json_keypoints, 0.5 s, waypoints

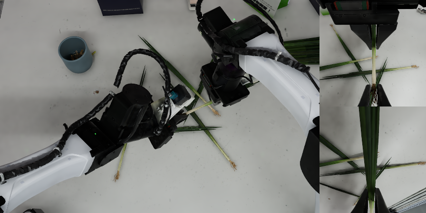R 323 -76 104, -11 15 -98, -87 -50 2, 7. L 276 6 116, 41 -69 -60, -86 -51 1, 12. Camera 12 -1 876, 35 7 -93, 4 -100 -6
{"right": {"points": [335.8, -93.6, 221.8, 334.4, -69.1, 103.5, 311.1, -82.5, 104.1]}, "left": {"points": [227.5, 88.6, 187.5, 262.4, -2.5, 115.8, 289.9, 13.9, 115.6]}}

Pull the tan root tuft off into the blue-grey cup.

{"right": {"points": [377.6, -131.7, 211.8, 374.6, -108.1, 93.6, 354.2, -120.0, 94.1]}, "left": {"points": [237.6, 131.7, 191.1, 260.6, 48.6, 106.3, 287.4, 62.7, 105.0]}}
